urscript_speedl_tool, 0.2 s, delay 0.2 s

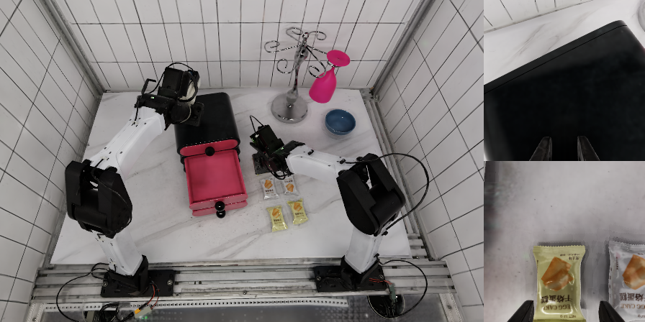R 89 832 481, -11 88 46, 97 0 23, 52. L -142 684 574, 18 78 60, 96 0 -28, 22. Camera 884, 1 86 50, 100 -1 0

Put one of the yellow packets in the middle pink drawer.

speedl(in_tool([0.000, 0.000, 0.000, -0.01, 0.00, -0.03]), a=5) # right
rq_move(108) # right
speedl(in_tool([0.000, 0.000, 0.000, 0.01, 0.00, -0.01]), a=5) # left
rq_move(195) # left
